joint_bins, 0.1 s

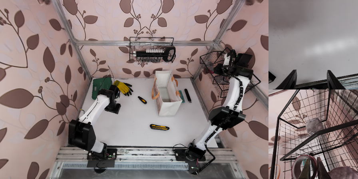R joints -28 113 137 -59 -19 -1, 483 -502 366, 82 -8 -56, -21 -96 -17, 10. L joints -16 85 72 -72 0 0, 263 232 140, 8 -3 -100, -28 -96 0, 54. Camera -127 76 891, 62 1 -78, 1 -100 -1

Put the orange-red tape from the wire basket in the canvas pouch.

132 121 124 134 133 128 0 128 128 128 128 128 128 146
